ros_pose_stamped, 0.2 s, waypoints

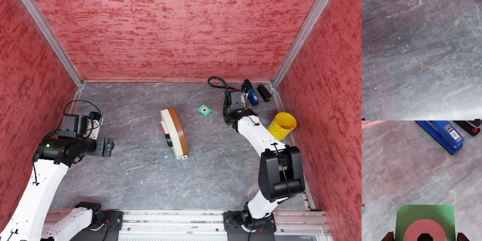R 448 -287 150, 64 -31 -70, -42 -91 2, 49. L 246 273 215, 48 -7 -88, -15 -99 0, 89. Camera -83 -38 924, 52 1 -85, 1 -100 -1
right_pose: {position: {x: 0.4478, y: -0.2874, z: 0.1505}, orientation: {x: 0.901, y: -0.195, z: 0.375, w: 0.092}}
right_gripper: {position: 0.0491}
left_pose: {position: {x: 0.2457, y: 0.2732, z: 0.2151}, orientation: {x: 0.966, y: -0.072, z: 0.247, w: 0.018}}
left_gripper: {position: 0.0894}

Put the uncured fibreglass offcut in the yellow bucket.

right_pose: {position: {x: 0.4361, y: -0.3285, z: 0.1640}, orientation: {x: 0.874, y: -0.273, z: 0.379, w: 0.135}}
right_gripper: {position: 0.0055}
left_pose: {position: {x: 0.2456, y: 0.2732, z: 0.2150}, orientation: {x: 0.966, y: -0.072, z: 0.247, w: 0.018}}
left_gripper: {position: 0.0891}
